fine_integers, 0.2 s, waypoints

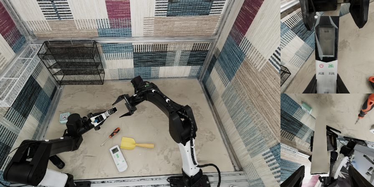R 342 55 194, -24 86 -45, -72 -47 -51, 74. L 349 135 140, 65 -74 -19, -69 -46 -56, 28. Camera -113 -54 891, 63 -2 -78, -5 -100 -1
34242,5464,19374,-20057,7120,7593,7363,34942,13549,13993,17228,-15466,18936,2791

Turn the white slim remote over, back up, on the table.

34129,6215,20775,-20054,6801,6804,7282,35008,13587,14015,17095,-15533,19037,0
